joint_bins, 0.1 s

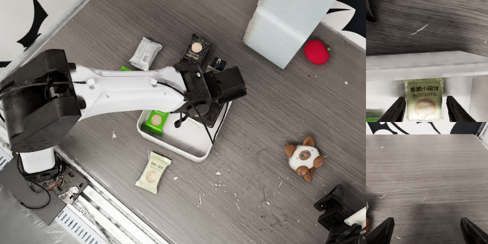R joints 1 92 21 42 4 1, 378 -308 52, 87 -5 -49, -5 -100 2, 85. L joints -33 113 76 -44 -7 -42, 344 108 25, 20 3 -98, 18 -98 1, 53. Camera 145 5 763, 19 15 -97, 62 -79 0

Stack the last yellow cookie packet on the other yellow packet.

128 128 128 128 128 128 255 128 128 128 128 128 127 140
